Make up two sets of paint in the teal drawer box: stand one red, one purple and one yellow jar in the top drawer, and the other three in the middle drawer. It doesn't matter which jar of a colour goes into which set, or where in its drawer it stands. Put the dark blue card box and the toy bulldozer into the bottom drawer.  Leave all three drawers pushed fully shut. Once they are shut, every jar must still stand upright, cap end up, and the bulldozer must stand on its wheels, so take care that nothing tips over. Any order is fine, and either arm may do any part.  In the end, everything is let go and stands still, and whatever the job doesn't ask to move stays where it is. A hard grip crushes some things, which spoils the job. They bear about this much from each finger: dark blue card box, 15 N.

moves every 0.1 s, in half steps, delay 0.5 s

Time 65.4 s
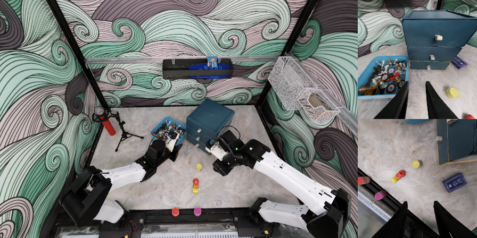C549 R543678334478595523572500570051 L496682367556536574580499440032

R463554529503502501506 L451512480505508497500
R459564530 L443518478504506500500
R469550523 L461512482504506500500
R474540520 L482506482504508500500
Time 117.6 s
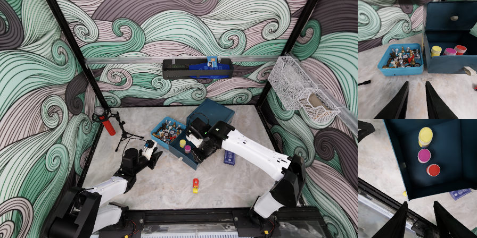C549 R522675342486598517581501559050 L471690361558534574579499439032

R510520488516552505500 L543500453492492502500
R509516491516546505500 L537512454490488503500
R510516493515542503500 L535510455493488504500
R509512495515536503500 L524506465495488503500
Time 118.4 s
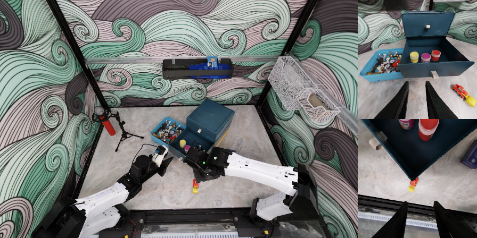C549 R525685325497597524598499519050 L488684348563532571575500433032

R510508502513526502500 L508504494499490498500
R509504504512520501500 L507498496502492499500
R508504503512518501500 L508496503502494499500
R508504503512518498500 L510492511503494496500
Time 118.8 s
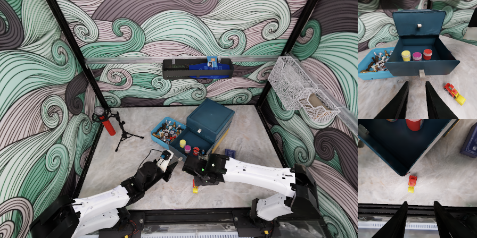C549 R526689322500596527600499505050 L492685343561533572576500435032

R509506500512518498500 L512488514503496496500
R508504503512516496500 L514484513503496494500
R510502506510512497500 L512476510505498493500
R509500509509508495500 L509476509505498493500
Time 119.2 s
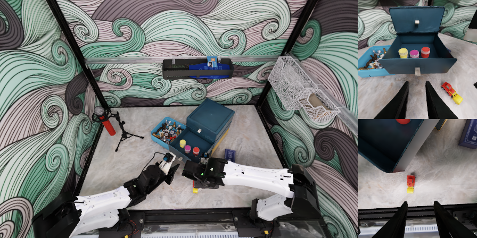C549 R527691320502596528600500495050 L494686341559535572577500436032

R509500509509506495500 L507478505503498494500
R507498510509506495500 L507480505503498494500
R507498510509504495500 L507480505503498494500
R506500508509504495500 L506484503503498494500
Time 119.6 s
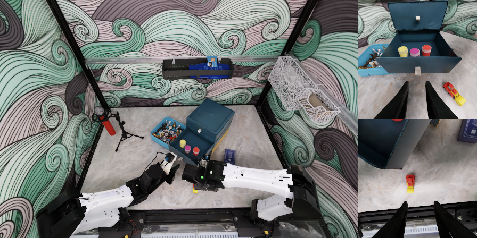C549 R527692319502596529599501489050 L495688342558537573578501437032

R505500506505502497500 L505490502
R504502503 L503496501
R503502501
hold
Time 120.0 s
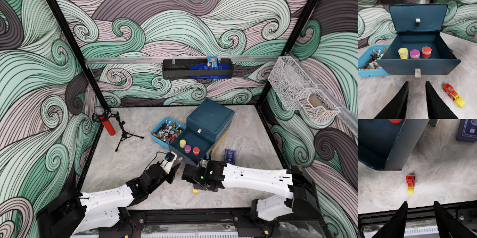C549 R527692319503595530599501487050 L495687343558536573578500438032

hold
hold
hold
L503508505
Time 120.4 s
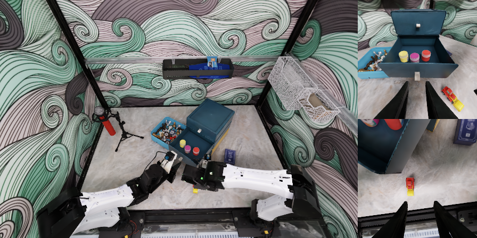C549 R527692320504594533599501486050 L496685343558533574579499438032

L507514510
L516526521
L525530530
L530518536
L533498541504502495500
L534478543507504492500
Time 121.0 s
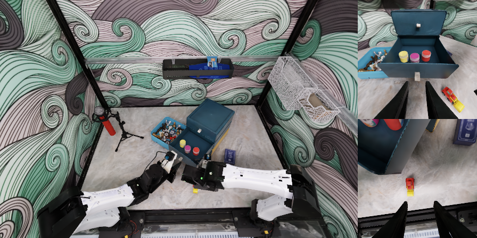C549 R527692320504594533599501486050 L496686343558533574579499439032

L534478543508504494500
L540486551505504497500
L550490560504504498500
L554488569
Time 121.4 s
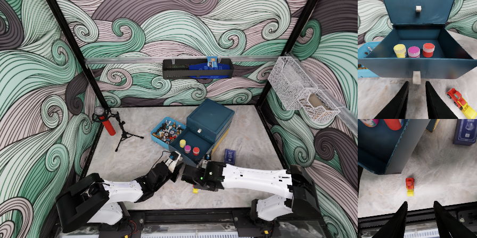C549 R527692320504594533599501486051 L499694347556538574579500439032

L557488569
L540490551
L540496551
L535504549
